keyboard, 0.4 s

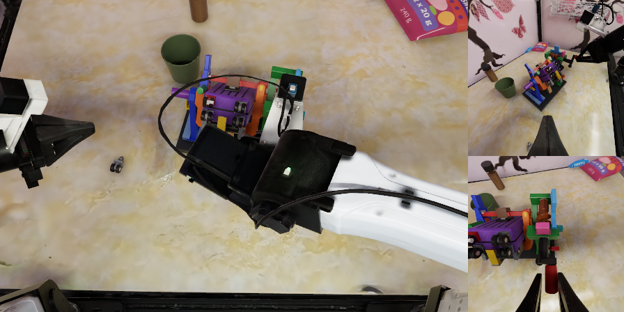R 63 522 249, 14 71 69, 98 1 -21, 22. L -216 479 254, 85 30 44, 46 0 -89, 0. Camera 712, -1 91 41, 100 1 0

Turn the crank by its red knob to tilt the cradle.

R> x10
